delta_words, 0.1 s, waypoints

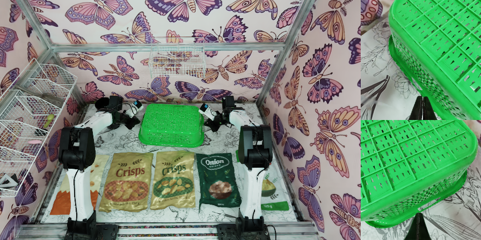R 139 819 629, -56 75 34, 52 1 85, 0. L -242 822 651, 46 77 44, 70 -2 -71, 0. Camera 895, 0 78 63, 100 0 0

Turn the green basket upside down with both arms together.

R down 16 near 1 tipnear 2 tipright 1 L down 12 away 7 ccw 1 tipleft 1
